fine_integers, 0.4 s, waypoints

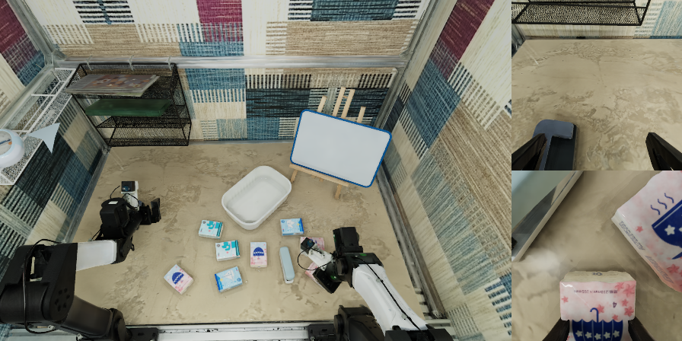R 173 -263 19, 24 23 -94, 71 -70 1, 43. L 399 310 91, 89 0 -45, -1 -100 -1, 93. Camera -107 -63 886, 62 -1 -78, -2 -100 -1
17280,-26341,1885,-27483,-11516,-4786,4272,39855,30982,9137,-26695,160,-16467,9268

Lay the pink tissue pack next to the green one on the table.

17278,-26240,1929,-27437,-11459,-4835,8176,39870,30979,9165,-26688,165,-16479,9265
